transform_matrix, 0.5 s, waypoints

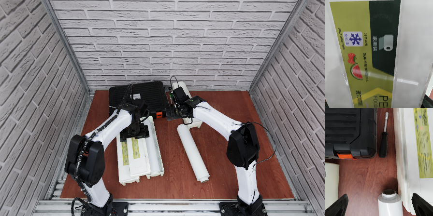R 448 -28 136, 50 11 -86, 22 -97 0, 97. L 304 189 114, 6 1 -100, 21 -98 0, 88. Camera -111 63 885, 62 -1 -78, 0 -100 1
right matrix: 0.839 0.222 0.497 0.448 0.192 -0.975 0.112 -0.028 0.509 0.002 -0.860 0.136; gripper: 0.097
left matrix: 0.977 0.207 0.056 0.304 0.207 -0.978 0.013 0.189 0.058 -0.001 -0.998 0.114; gripper: 0.088

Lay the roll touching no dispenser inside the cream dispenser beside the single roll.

right matrix: 0.784 0.256 0.566 0.534 0.207 -0.967 0.150 -0.068 0.586 0.000 -0.810 0.138
left matrix: 0.972 0.218 0.087 0.309 0.218 -0.976 0.018 0.185 0.089 0.001 -0.996 0.118; gripper: 0.076
